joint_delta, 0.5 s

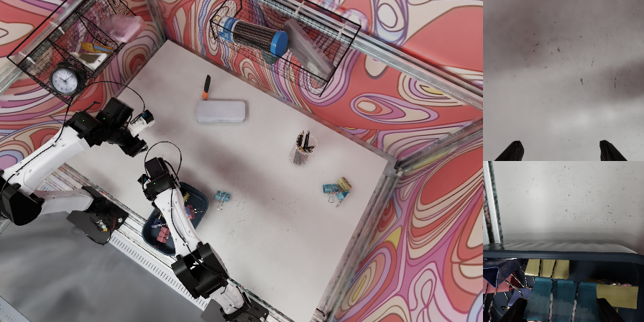R joints 63 117 97 -67 -14 -26, 149 76 86, -17 16 -97, 98 -1 -18, 50. L joints -3 75 61 -61 3 12, 265 279 137, 27 -8 -96, -26 -97 1, 56. Camera 156 -215 1037, 26 16 -95, 53 -85 0

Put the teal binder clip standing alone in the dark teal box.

R505498450547483486498 L500500500500500500501
